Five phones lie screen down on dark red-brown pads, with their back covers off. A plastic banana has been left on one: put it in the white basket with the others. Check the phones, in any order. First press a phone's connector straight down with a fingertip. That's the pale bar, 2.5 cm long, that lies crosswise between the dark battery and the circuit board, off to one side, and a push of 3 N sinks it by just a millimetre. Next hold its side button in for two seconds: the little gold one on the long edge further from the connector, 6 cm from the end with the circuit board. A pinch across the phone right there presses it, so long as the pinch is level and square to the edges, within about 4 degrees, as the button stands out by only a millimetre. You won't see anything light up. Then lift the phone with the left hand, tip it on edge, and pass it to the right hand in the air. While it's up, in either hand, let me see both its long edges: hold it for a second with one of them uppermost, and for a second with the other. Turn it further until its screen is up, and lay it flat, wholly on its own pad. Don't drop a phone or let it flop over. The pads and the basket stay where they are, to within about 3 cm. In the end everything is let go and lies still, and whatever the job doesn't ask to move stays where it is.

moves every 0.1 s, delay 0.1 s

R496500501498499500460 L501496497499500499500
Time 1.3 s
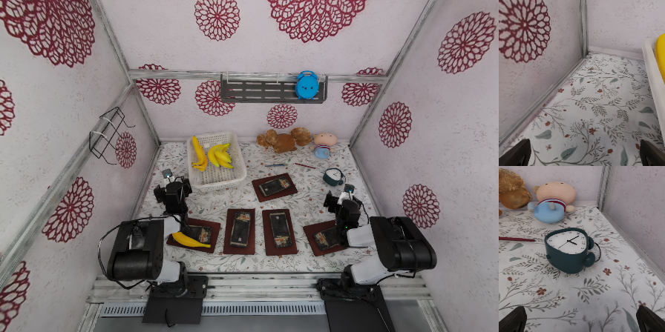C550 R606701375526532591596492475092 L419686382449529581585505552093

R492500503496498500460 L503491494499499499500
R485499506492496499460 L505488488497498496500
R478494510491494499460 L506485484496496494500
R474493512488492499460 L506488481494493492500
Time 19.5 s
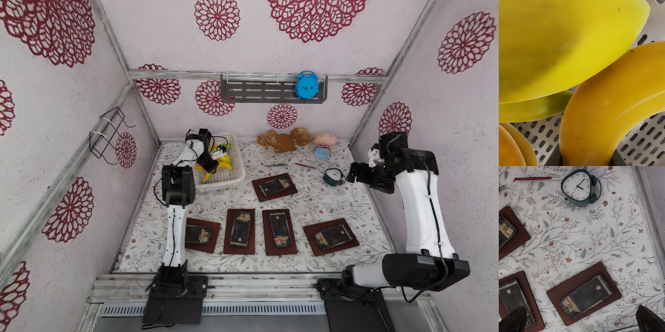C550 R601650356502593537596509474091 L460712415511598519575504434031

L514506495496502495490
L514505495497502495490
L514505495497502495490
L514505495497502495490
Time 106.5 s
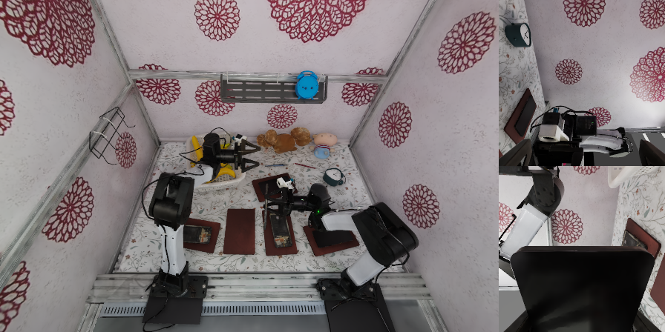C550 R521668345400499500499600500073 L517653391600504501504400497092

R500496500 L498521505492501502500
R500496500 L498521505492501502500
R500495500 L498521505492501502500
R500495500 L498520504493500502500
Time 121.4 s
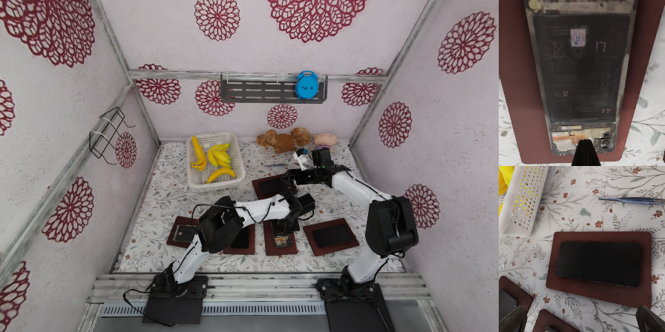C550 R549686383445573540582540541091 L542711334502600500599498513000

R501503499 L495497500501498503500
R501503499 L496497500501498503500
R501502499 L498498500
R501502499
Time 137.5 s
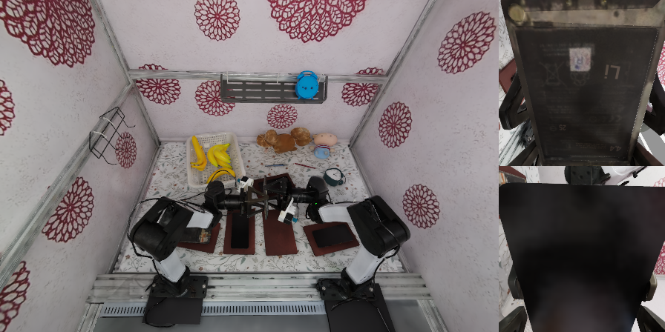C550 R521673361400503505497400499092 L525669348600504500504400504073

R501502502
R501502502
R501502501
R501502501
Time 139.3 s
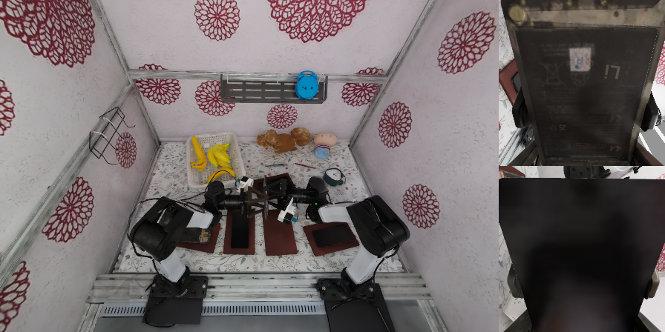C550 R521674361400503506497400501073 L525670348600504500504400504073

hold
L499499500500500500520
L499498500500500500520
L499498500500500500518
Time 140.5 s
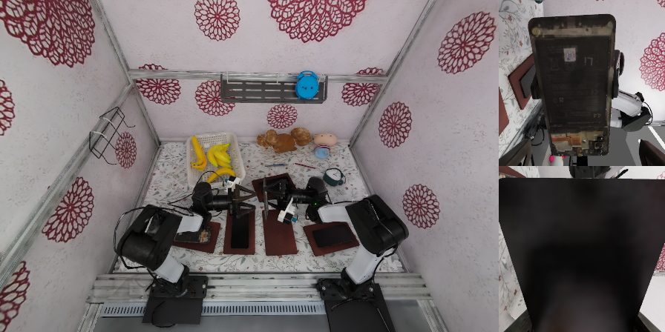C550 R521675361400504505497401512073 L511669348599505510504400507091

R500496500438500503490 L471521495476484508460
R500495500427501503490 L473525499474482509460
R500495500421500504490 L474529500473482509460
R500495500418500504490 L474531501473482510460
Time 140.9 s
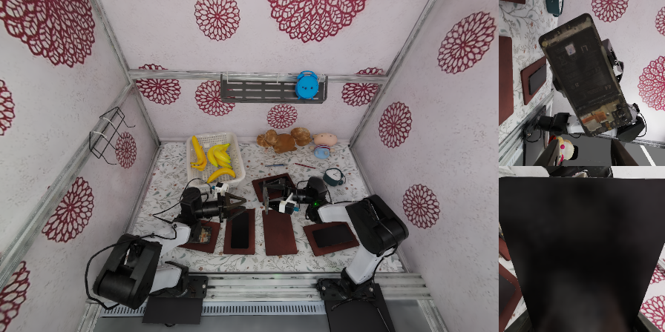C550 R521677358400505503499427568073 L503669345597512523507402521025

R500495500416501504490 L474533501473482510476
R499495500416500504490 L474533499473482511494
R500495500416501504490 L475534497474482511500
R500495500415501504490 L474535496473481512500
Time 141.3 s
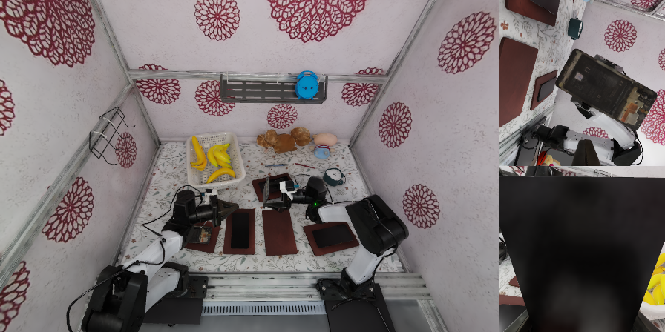C550 R521676354400504501501499600073 L495674346590524537509408539000

R500495500415501504490 L473533496474481512500
R500495500417501504490 L471531496474480513500
R500495500419500504490 L470528496475480514500
R500494500425500504490 L469525495476480515500
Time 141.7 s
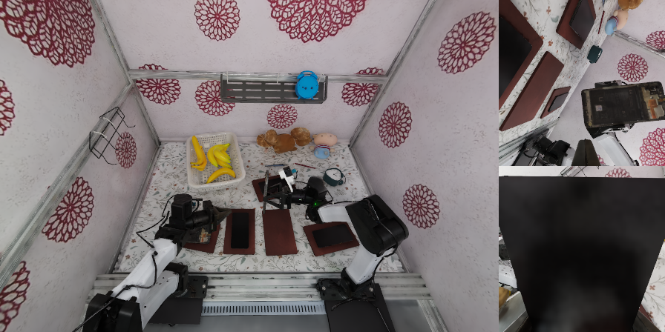C550 R521672352400502500501573569073 L488681345579541546510418557000

R500494500431500503490 L469527494475480516500
R500494500443501503490 L468528492475481517500
R500494501453501503490 L467528491475481517500
R500493500470501503490 L467527490476481517500
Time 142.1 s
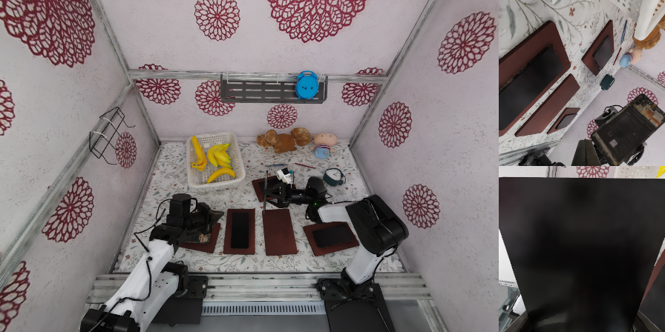C550 R521670353400501501501599512073 L479686344563560549511430571000

R500493500484500502490 L467527489476481518500
R500493500494500502490 L467527488476481519500
R501493500 L467527487476482519500
R500493501 L467528485476483519500
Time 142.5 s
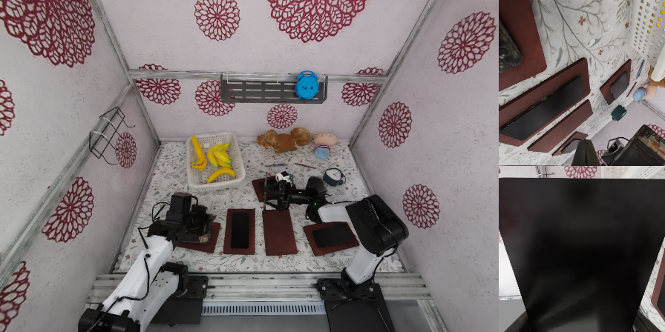C550 R521669353400500501500600496073 L471692343544577546509445583000

R500493500 L467527485476484520500
R500492500503500502490 L470526484477486520500
R500493500504500501490 L471524484478487519500
R500493500504500501490 L474522484480488517500
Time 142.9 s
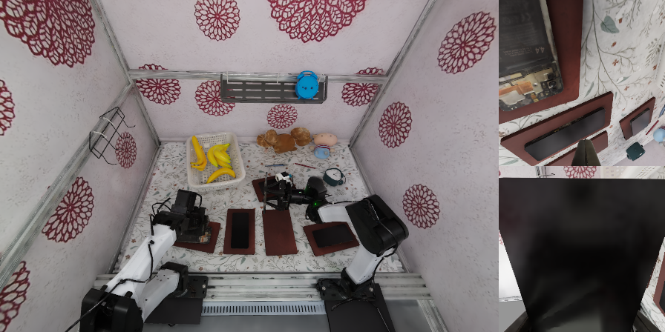C550 R521669353400500501500600495073 L463700341525591533508464593000

R500494500503500501490 L476519484482490515500
R500495500503500501490 L481515485484492512500
R500495500 L484513486486493511500
R500497500 L487512486487494509500
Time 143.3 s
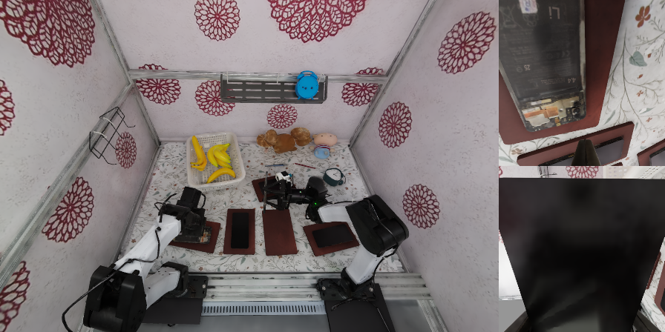C550 R521668353400499501499600497073 L458705339513597523506476597000

L488510487488495508500
L489510487488495507500
L490509488489495506500
L491509487489496506500
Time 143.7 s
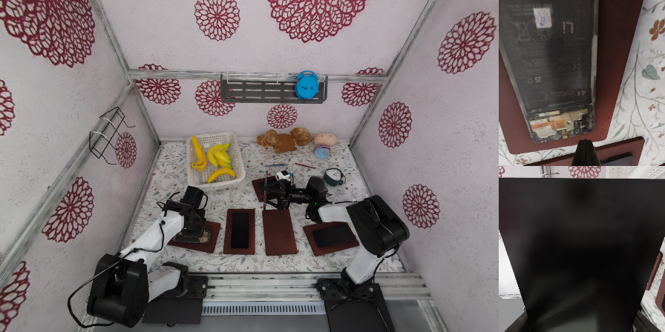C550 R521667353400499501499600498073 L457708338508598517505483598000

L492509487489496505500
L493506487490496505500
L493504488491496504500
L494501489493496503500
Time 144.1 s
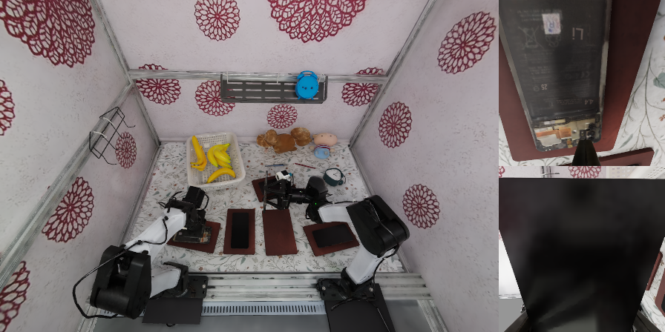C550 R521667353400499501499600498073 L456710337506599513505487599000

L494501489493497503500
L494502489493497503500
L494501489493497503500
L495501489494497503500
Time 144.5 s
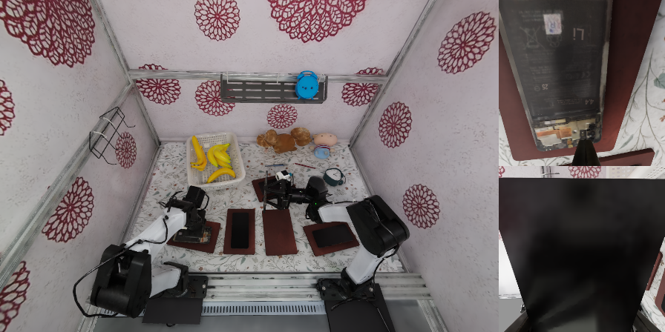C550 R521667353400499501499600498073 L456710337505599512504488599000

L496501491495498502500
L497501493496498502500
L498501496
hold
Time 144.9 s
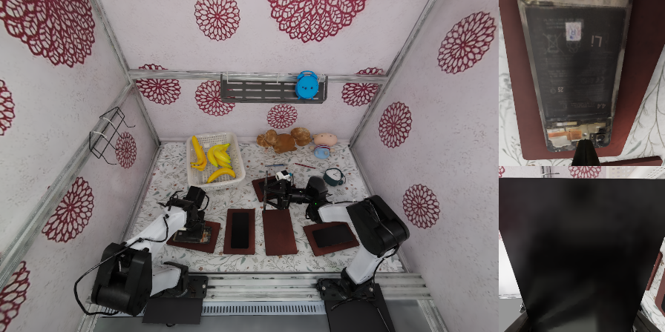C550 R521667353400499501499600498073 L455710334503600507502493600000

hold
hold
hold
R502504499499502498490 L501502501500501500500
R503507497497504496490 L502504501499502500500
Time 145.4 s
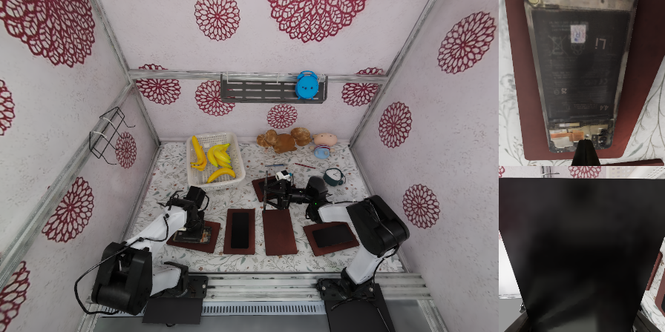C550 R521667353400499501499600498073 L455710334502600507502493600000

R506514493495508491490 L502507499497502501500
R509521490493511487490 L501509498495501501500
R510528490491511483490 L500510497495501501500
R509534491490511481490 L499511497494500501500
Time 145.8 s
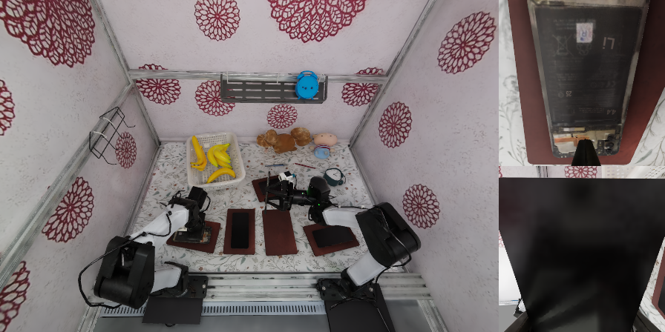C550 R522666351400506508505600499073 L455713333501600500503499600000

R510540491489510478490 L499510498495500501500
R511543489489510476490 L500509497495501501500
R513543487490508475490 L500508498496501501500
R513542487491507473490 L500507498497501501500
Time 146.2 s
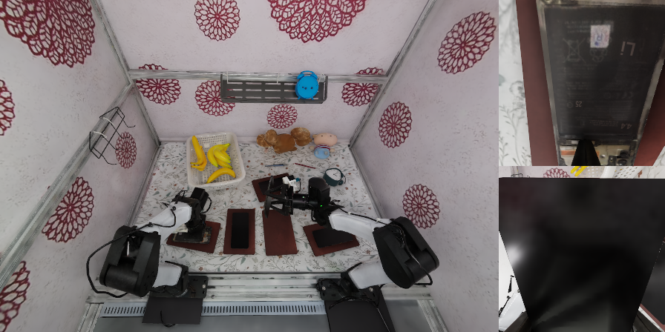C550 R523672349404524517523597493073 L454716331499600494503506600000

R514540487492505472490 L499507498496500501500
R514536488493504470490 L499508497496500501500
R514533487495502469490 L499507497497500501500
R516533486496501468490 L499507497
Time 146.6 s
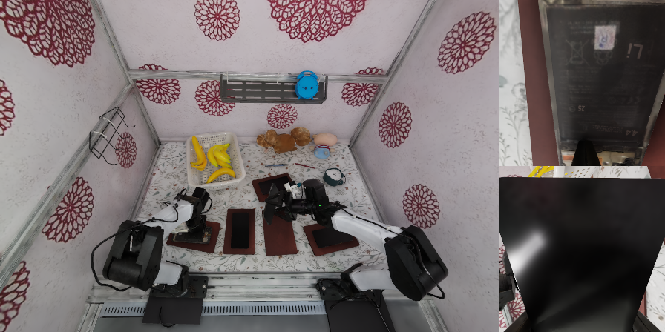C550 R525681346415548519547588487073 L454717330499600490503510599000

R517534485496499468490 L499507498
R519535484495498467490 L499507498
R520535484495496467490 L501498503504500499500
R520536484495495466490 L502490508510500497500
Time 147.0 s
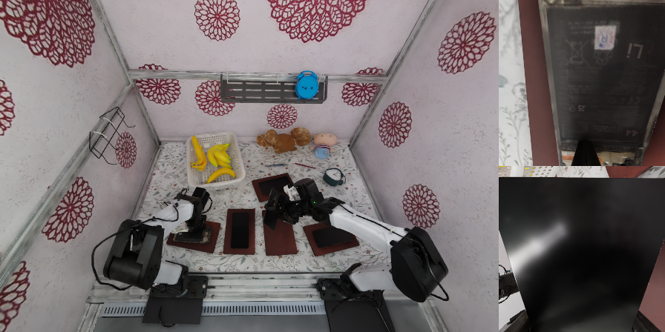C550 R526686343430569518569572490073 L454717330499600490503510599000

R521539483494494466490 L503483511514500496500
R522538482494493466490 L503479512516500496500
R523536483494492467490 L499488510510501497540
R524535483494492467490 L494497510505500499540
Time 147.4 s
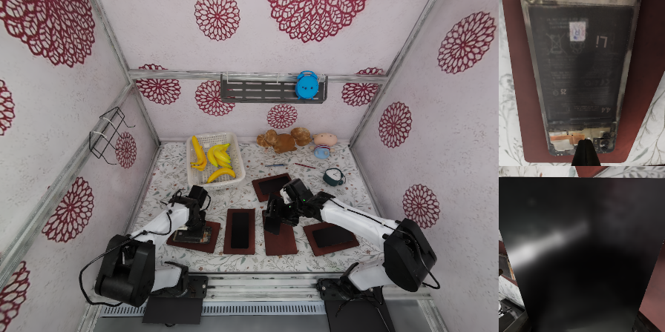C550 R528695340451586513587550496073 L455710335502600506503494600014

R524533484494492469490 L492504509501501500540
R524531484493492470490 L492506510501501500540
R523527485493493474490 L493506510501502500540
R522524485493494477490 L493506511502503500527
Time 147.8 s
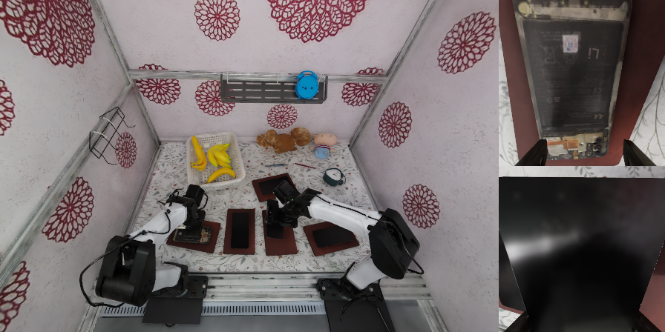C550 R530702338471595507596529503073 L453712336502600505501495600081

R521521486494496481490 L495506508501503500511
R520519486494497483490 L497506505500503500500
R518518487494497485490 L499507502499502500500
R517517488493498485490 L499508501498502500500
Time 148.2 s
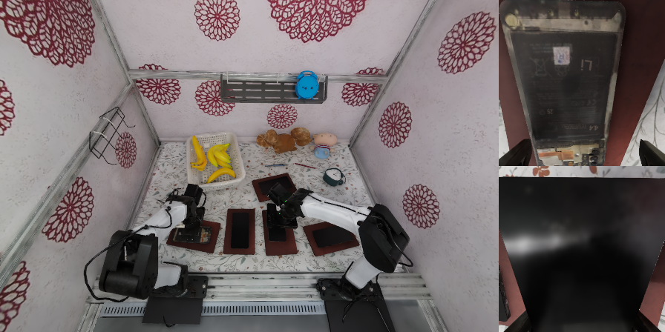C550 R532706336481598505598518508073 L451714337501600503502497600091

R516517489493498487490 L499508498497502500500
R516516489493499488490 L500508496497502501500
R516514488493500489490 L500506495
R515512488494500490490 L500507495497501500500
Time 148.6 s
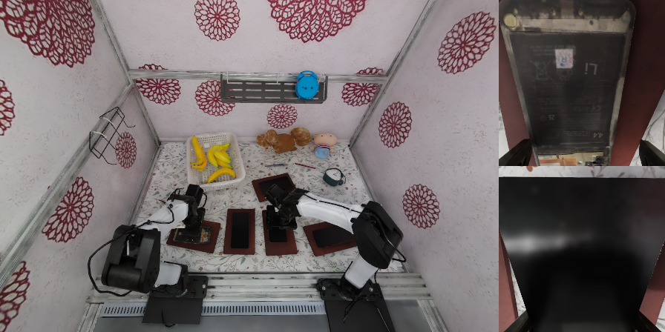C550 R533708336486599503599514509073 L451715336501600500502500600091

R514510489494500490490 L499509494496501500500
R514509489495500491490 L499511492494501501500
R514509489495500491490 L499511492494501501500
R514509488495501491490 L499509493496501500500
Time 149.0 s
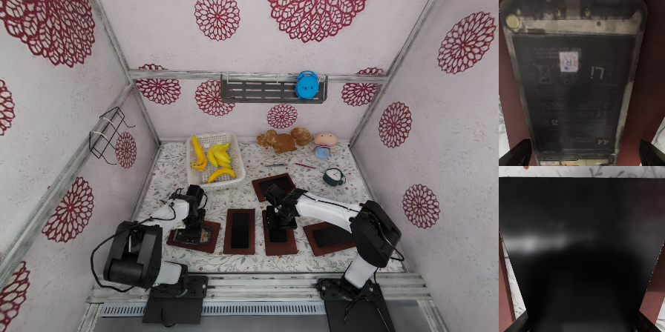C550 R533709336487599503599513510073 L451717335500600496502504600091

R513508489495501492490 L499506495
R511506492496501494490 L500504496
R507503495497501497490 L500504496
R504501498 L500504496
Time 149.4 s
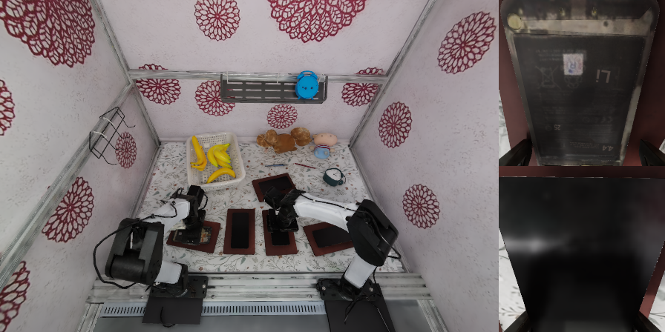C550 R536711334493600499599507510073 L451718335500600495502505600091

R502500499 L500504496
L500504496
L500503497
L500501499
